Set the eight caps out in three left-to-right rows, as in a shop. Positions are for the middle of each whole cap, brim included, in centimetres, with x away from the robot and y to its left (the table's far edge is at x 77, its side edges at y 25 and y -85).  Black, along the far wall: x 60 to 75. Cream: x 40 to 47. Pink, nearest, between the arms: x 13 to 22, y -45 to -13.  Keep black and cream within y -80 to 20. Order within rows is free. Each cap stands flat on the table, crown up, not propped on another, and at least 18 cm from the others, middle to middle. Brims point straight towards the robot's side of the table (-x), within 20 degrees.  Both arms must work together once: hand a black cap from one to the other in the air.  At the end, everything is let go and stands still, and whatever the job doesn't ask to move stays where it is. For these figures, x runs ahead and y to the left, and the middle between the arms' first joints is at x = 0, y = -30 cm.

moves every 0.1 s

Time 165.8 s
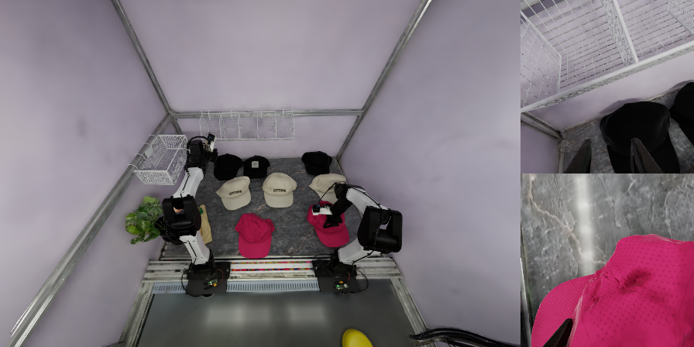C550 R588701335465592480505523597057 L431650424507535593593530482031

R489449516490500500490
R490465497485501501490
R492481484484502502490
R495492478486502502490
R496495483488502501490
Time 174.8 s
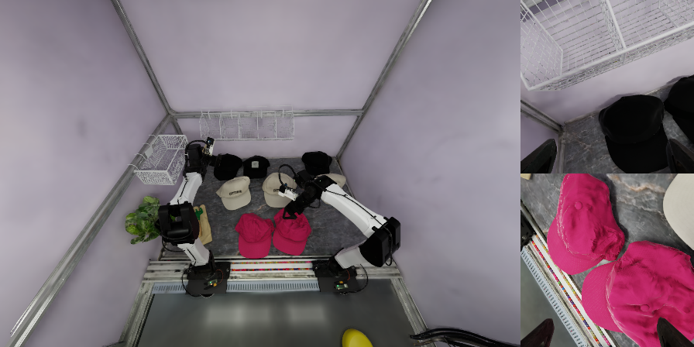C550 R536675334454588489558539571090 L432650416507535593594530482090

hold
hold
hold
hold
hold
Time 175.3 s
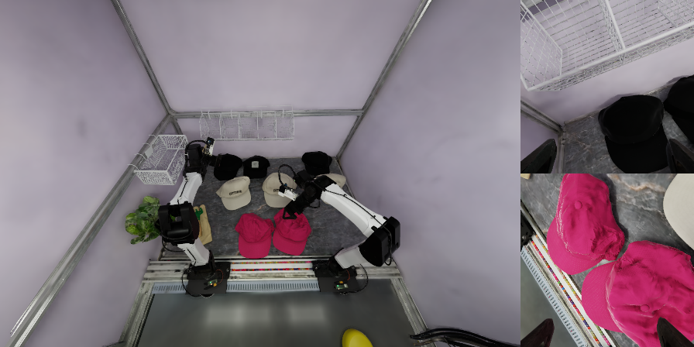C550 R536676334454588489558539571090 L432649416507535593593530482090

hold
hold
hold
hold
hold
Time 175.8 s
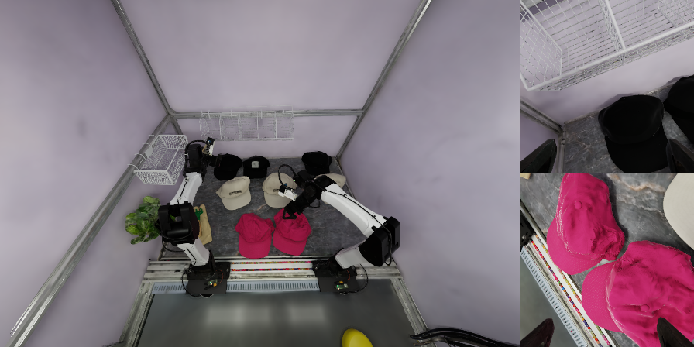C550 R536676334454588489558539571090 L432649416507535593593530482090

hold
hold
hold
hold
hold
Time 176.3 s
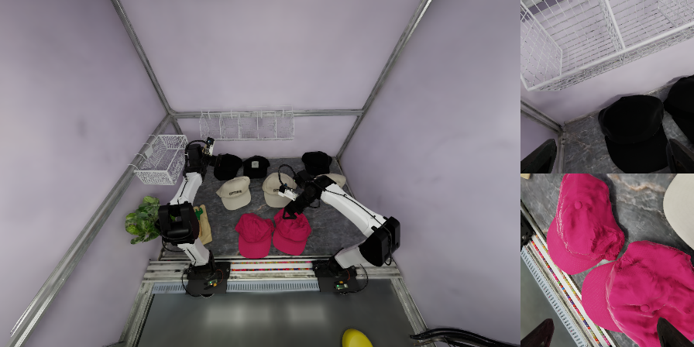C550 R536676334454588489558539571090 L432649416507535593593530482090

done
